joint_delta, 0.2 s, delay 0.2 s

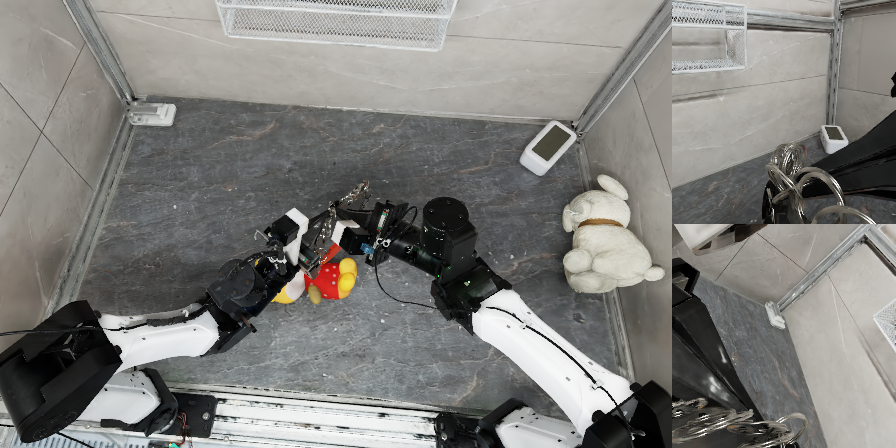R joints 35 76 49 15 -27 -49, 305 -5 278, 47 86 -19, 70 -23 68, 2. L joints -46 82 27 65 -9 4, 304 26 256, 79 -60 15, -60 -80 -3, 2. Camera -47 -12 924, 46 2 -89, 8 -100 1

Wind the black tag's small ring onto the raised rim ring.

R506498496501506480498 L500500500500497500498
